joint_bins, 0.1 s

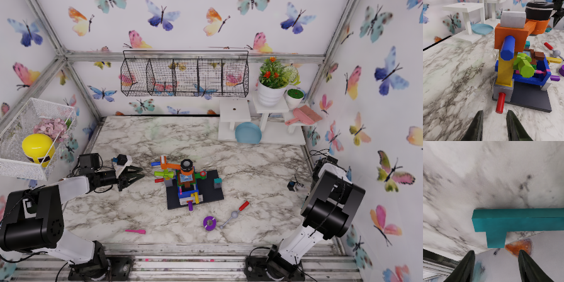R joints -35 102 62 -50 16 -90, 222 -511 46, -14 -23 -96, 82 -58 2, 50. L joints 11 89 39 -4 66 51, 318 212 132, 40 -85 -34, -90 -43 0, 29. Camera -125 -75 881, 63 -1 -77, 0 -100 1

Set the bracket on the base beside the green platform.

128 129 126 133 128 128 133 128 128 128 128 128 128 77
